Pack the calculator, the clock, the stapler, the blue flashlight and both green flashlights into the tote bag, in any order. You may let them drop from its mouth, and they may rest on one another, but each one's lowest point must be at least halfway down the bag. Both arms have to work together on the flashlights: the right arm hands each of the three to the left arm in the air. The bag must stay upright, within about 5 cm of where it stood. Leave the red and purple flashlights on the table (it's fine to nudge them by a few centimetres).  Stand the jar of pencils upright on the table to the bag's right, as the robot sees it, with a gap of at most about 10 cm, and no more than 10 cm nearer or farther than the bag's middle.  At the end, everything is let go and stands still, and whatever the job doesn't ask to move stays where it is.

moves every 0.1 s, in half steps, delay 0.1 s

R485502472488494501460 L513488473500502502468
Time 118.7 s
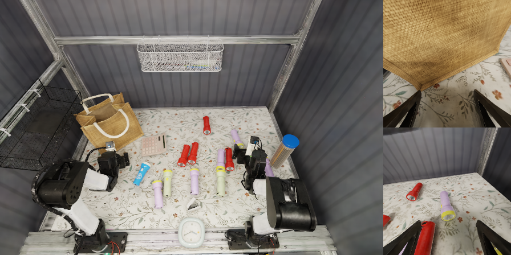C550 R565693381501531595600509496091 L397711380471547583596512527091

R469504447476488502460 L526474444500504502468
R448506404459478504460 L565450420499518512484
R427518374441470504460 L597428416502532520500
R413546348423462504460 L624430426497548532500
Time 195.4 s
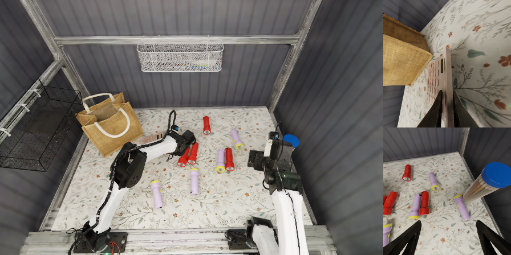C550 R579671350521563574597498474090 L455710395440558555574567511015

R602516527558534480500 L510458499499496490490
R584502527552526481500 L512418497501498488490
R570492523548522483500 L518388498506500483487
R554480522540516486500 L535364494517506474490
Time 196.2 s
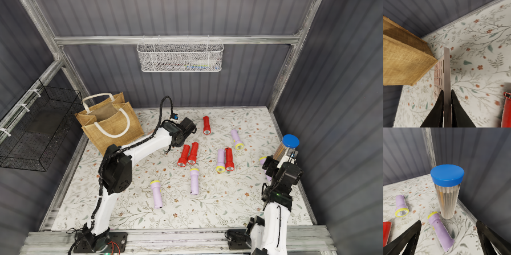C550 R598679352546536581587498451090 L463685393456564563587549511010

R501492506508500499500 L562300484563526456490
R500498504 L541298496561524454490
L516294504557524454490
R498506502 L464300514545522456490
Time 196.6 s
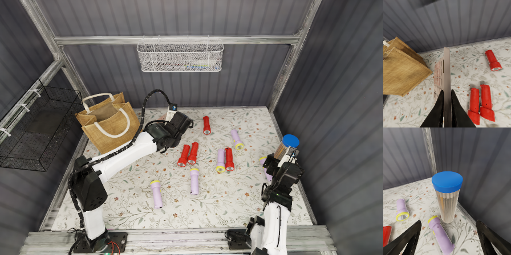C550 R599677353547532583587499451090 L472659388483554582597523505010

R498506500 L425306522534520459490
L380334534519516470490
L362364536508514479490
L360386532499518486490
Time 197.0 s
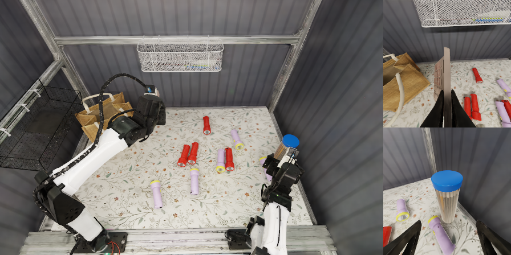C550 R598677353547532583587500451090 L458635392501547589600501499010

L361398524495520489490
L360410514495522489490
L362420510497524490490
L364450512499526490490
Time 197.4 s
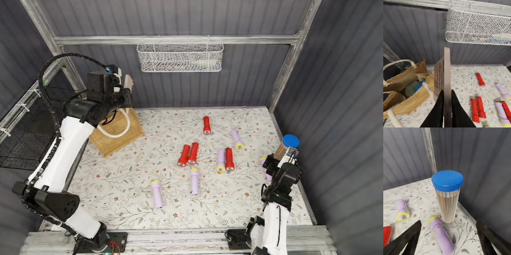C550 R598677353546532583587500451091 L430620397508549587599490496010

L364474516499528490490
L370496517501528488490
L376494517507528487490
L421516524501526488490
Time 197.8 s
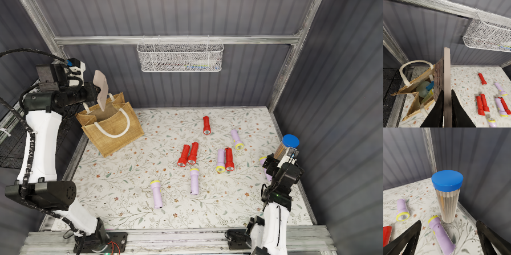C550 R598677353546532583587500451091 L398620399518552584597478493010

L459532532493522491490
L496548540484520496490
L510560539478516500490
L504564535476508502490
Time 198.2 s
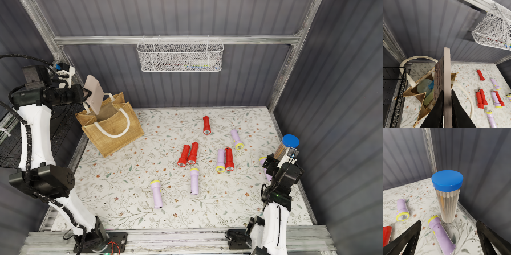C550 R598677353546532583587500451091 L391627404527556578595470489010

L503566530474506503490
L504552524479504504490
L500542520483504506490
L497524508491502507490
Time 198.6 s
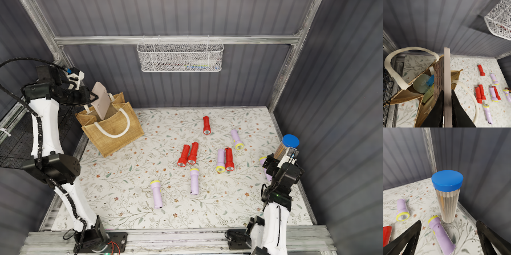C550 R598677353546532583587500451091 L392638409532566568593465491010

L495506506497500510490
L496498502501500510490
L495494506505500511490
L495496510505500511490
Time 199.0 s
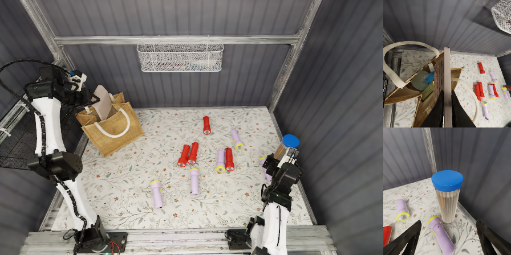C550 R598677353546532583587500451091 L392641408533569565593463492010

L495496510505500511490
L495490510507500511490
L495490510507500507490
L493492507506500505490
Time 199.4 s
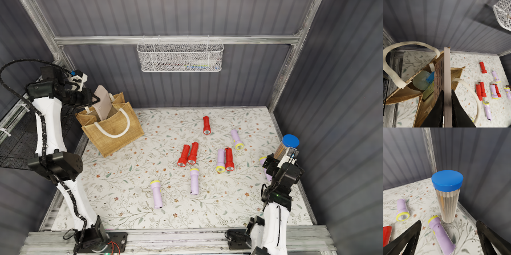C550 R598677353546532583587500451091 L392641408531570565594466492010

L495494506
L498496504
L498498504
hold
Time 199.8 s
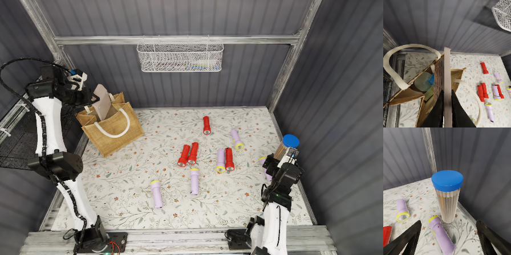C550 R598677353546532583587500451091 L392640409530569566594468491010

hold
hold
R513498526 L500500500500500500540
R525496549 L500500500500500500540
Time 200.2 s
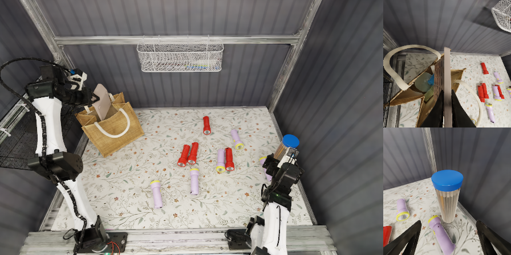C550 R599678353546532583587500451091 L392640409529569567594468491020

R537490568 L500502498498500500539
R542464577511500495500 L501504494496500498512
R544442577517500490500 L503494470500500500506
R543432575521500488500 L507490448504500500500
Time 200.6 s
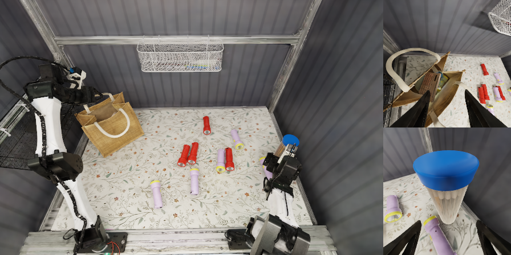C550 R603686361544542579587500451091 L392639410529568568595469490059

R536442564519500490500 L514474403509496507500
R529452553515500491500 L515434377526490517500
R520458536513500493500 L512428361529482529500
R513458526513500493500 L506444362526474539500
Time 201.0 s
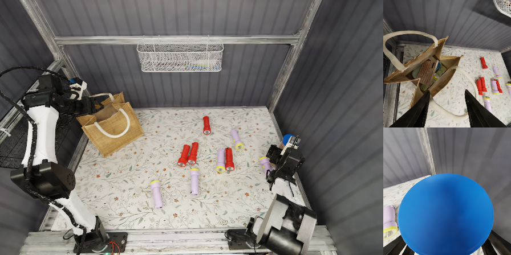C550 R607683369545539580587500451091 L395641394527570566595470493059

R510462517511500493500 L498476379516470538500
R509466515511500493500 L497506395506470535500
R509468515511500495500 L489516414501470528500
R509468513509500495500 L485518426500470524500
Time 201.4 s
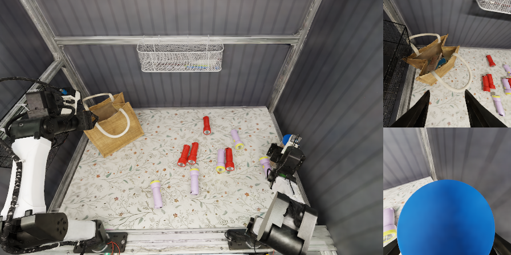C550 R608682370546537581587500451091 L399635372508566575599489499059

R507472511509500495500 L484510444500474518500
R503482508506500497500 L484508456501478514500
R500494504 L485508472499482508500
L488512485498486504500
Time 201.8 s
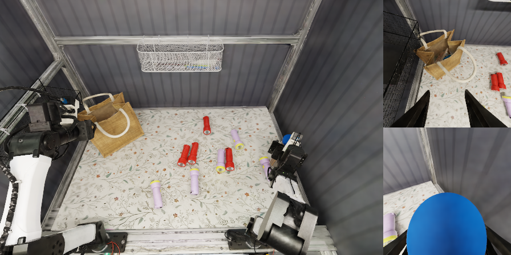C550 R609678372546533582587500451091 L399635364496565576600499506059

L489512491498488502500
L491512491498490500500
L495510491498492500500
L495508493498494498500
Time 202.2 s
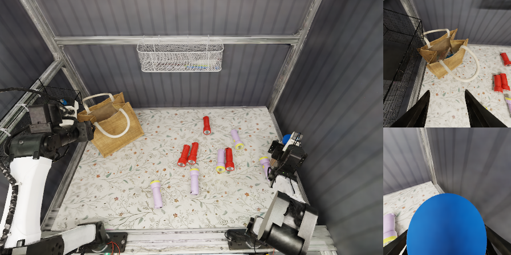C550 R609678372546532582587500451091 L397636363492566575600500510059

L497504494
L496502496
L498502496
hold
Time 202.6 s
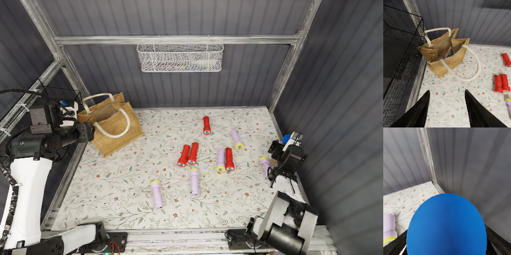C550 R609678372546532582587500451091 L397636362491566575599500512059

hold
hold
hold
R500502500498500500460
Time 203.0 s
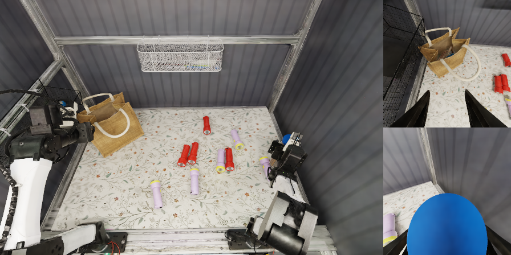C550 R609678372546532583587500451091 L397636362491566575599500512059

R500500500498500500460
R500500498498500500460
R500500498498500500460
R502500498498500500460
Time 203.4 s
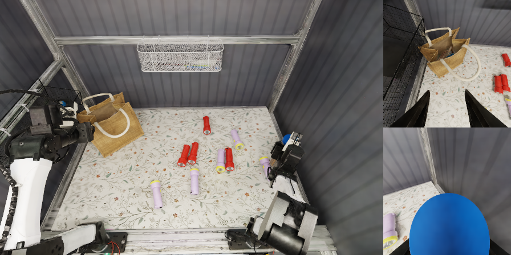C550 R609678372546532583587500451064 L397636362491566575599500512059

R502500498498500502460
R500470498
R500442498
R496402502502500500490
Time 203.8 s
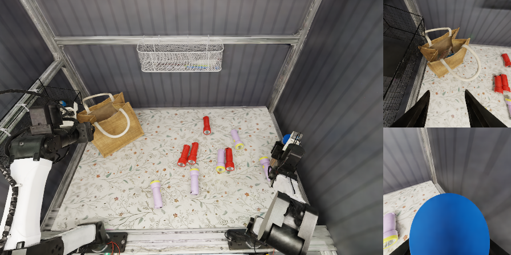C550 R609678372546535582587500451064 L397636362491566575599500512059

R491364509508498497490
R475334528513492493490
R460330540513486493490
R438342556511480495490
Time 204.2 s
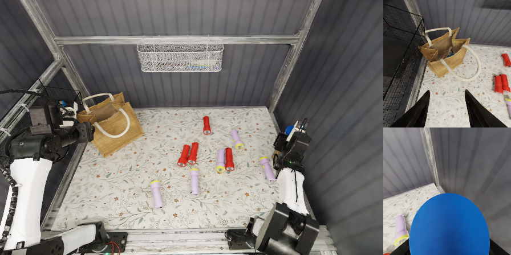C550 R606661375542537583589500454064 L397636362491566575599500512059

R425358565506478499490
R418372574504476498490
R418378576502476500490
R414380574504476500490
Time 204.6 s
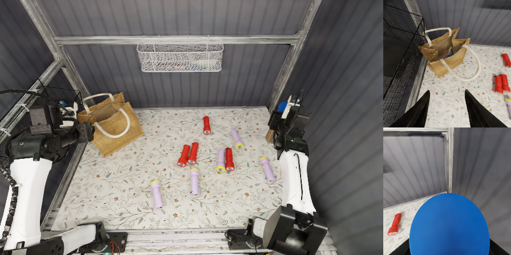C550 R593639387529535589595500469064 L397636362491566575599500512059

R410378573506476501490
R396386572508474501490
R388398569508472501490
R375416566506470501490
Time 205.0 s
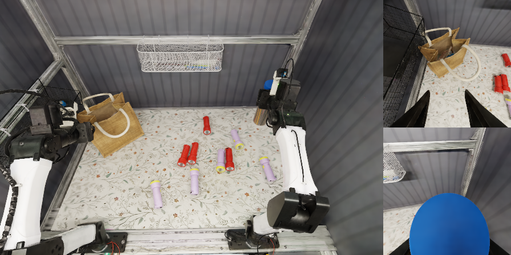C550 R576623401513536592599500486064 L397636362491566575599500512059

R369428563506470501490
R358446556508470501490
R354458551508470501490
R351474543508470503490
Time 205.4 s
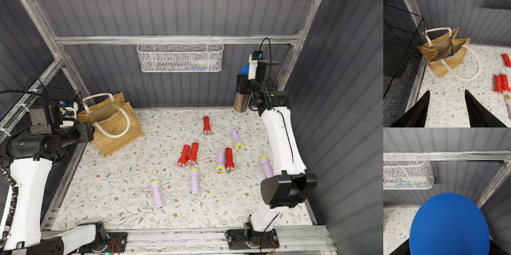C550 R552615412495537593600500506064 L397636362491566575599500512059

R351482539510470503490
R352496529512472503490
R349504523514472503490
R350512515516472506490
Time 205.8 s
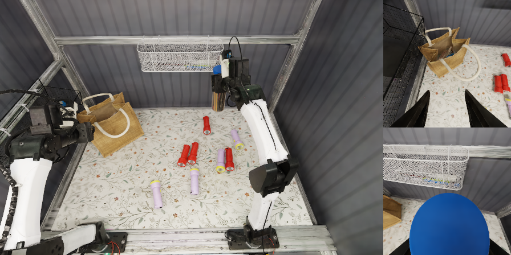C550 R522622417476542587596500526064 L397636362491566575599500512059

R352512515519472508490
R356522509521474510490
R356536507521476510490
R357548501519476510490
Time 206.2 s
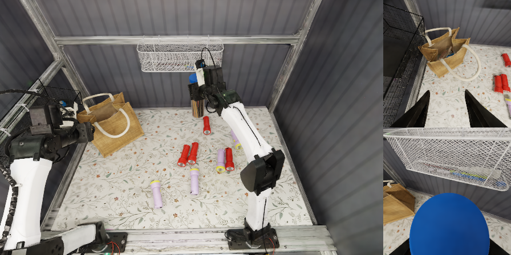C550 R498632416463543582591500542064 L397636362491566575599500512059

R360550498521476512490
R362548496521478514490
R364544494523478514490
R364540494522478516490
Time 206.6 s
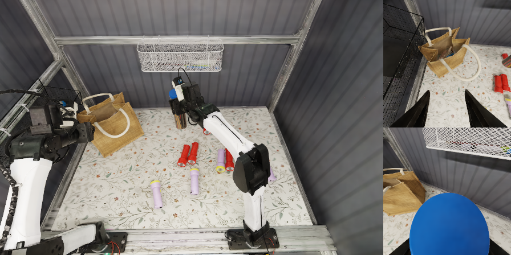C550 R479648412453545576585500553064 L397636362491566575599500512059

R364544492522478516490
R377548501520480518490
R388552511520484516490
R417552526520490516490
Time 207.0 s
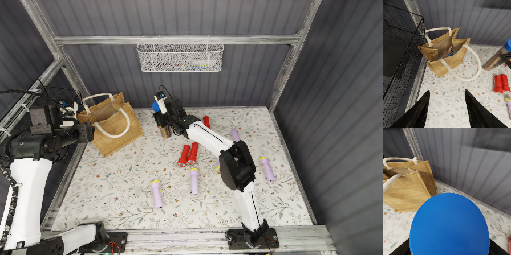C550 R456667409443544570577500563064 L397636362491566575599500512059

R438546538520494516490
R458520540520498518490
R470498537522498520490
R479502524516498516490
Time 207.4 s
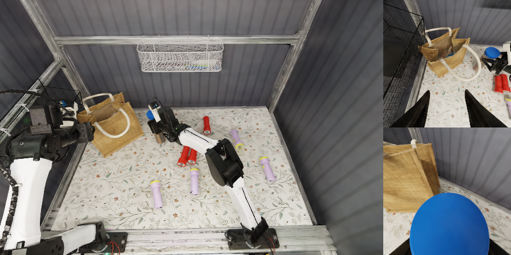C550 R449678413441541569576500565064 L397636362491566575599500512059

R486508517511498511490
R493508511507500507490
R495508508505500507490
R497508508506500505490
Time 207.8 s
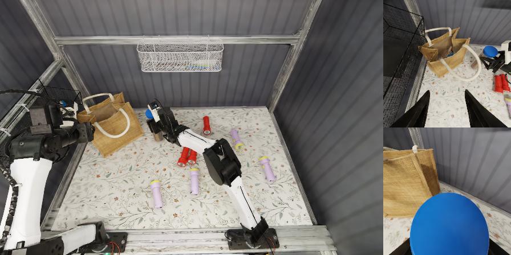C550 R448678414439536571576500565064 L397636362491566575599500512059

R497508508504500504490
R497510506
R497510506
R497508506
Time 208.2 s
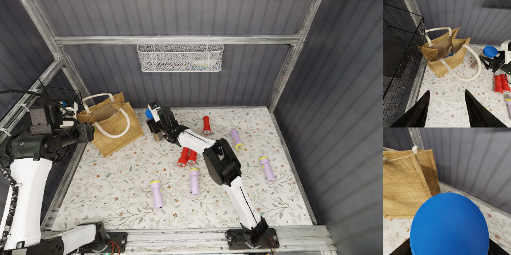C550 R447678415439535571576500565064 L397636362491566575599500512059

R500508504
R502508502
R502508500
R502508498
